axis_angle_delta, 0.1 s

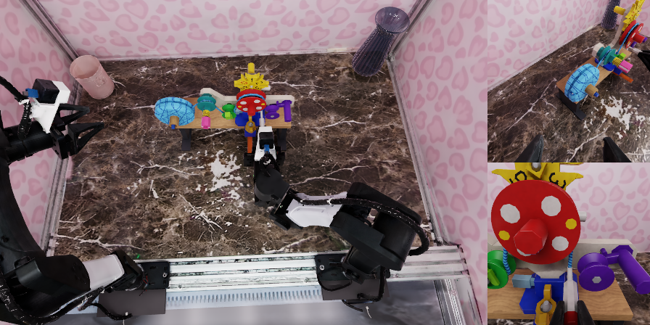R 347 -66 184, 100 -2 -2, -2 -100 1, 12. L 321 312 328, 59 -67 -46, -75 -66 1, 50. Camera 5 -2 879, 34 -1 -94, -4 -100 0

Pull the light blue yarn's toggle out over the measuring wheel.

right position: 0.1 0.1 -1.0; rotation: 0.76 -0.64 0.14 1.3; gripper: 0.0
left position: 0.0 0.0 0.0
